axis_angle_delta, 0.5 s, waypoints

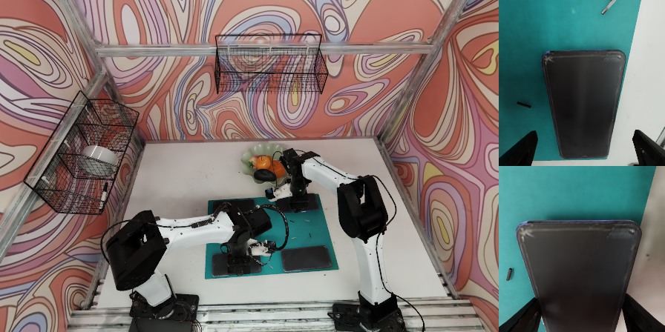R 381 -106 28, 0 -1 -100, 99 14 0, 76. L 146 89 50, -2 1 -100, -99 -14 2, 91. Camera -130 32 888, 62 4 -78, 6 -100 -1

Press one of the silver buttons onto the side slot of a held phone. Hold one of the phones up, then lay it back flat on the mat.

right position: -0.4 -0.1 -0.9; rotation: -0.85 0.14 -0.51 0.6; gripper: 8.7
left rotation: 0.90 0.44 0.06 0.8; gripper: 9.2
